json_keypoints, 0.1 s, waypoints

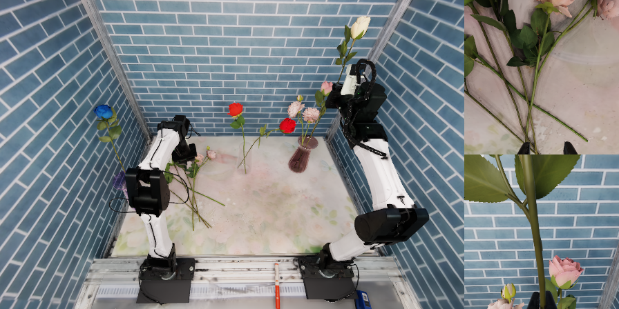R 488 -318 518, 100 -4 2, -4 -100 1, 4. L 405 255 181, 15 -10 -98, 23 -97 13, 26. Camera -145 73 876, 65 -2 -76, -1 -100 1
{"right": {"points": [368.4, -312.9, 516.2, 488.7, -305.7, 518.2, 487.8, -329.8, 518.5]}, "left": {"points": [387.0, 266.3, 298.9, 410.4, 232.6, 183.8, 399.9, 277.1, 177.8]}}

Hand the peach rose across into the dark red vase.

{"right": {"points": [382.1, -314.5, 516.8, 502.3, -308.9, 521.7, 501.6, -328.9, 522.3]}, "left": {"points": [409.5, 283.4, 253.4, 421.2, 259.8, 134.1, 403.7, 301.9, 132.8]}}
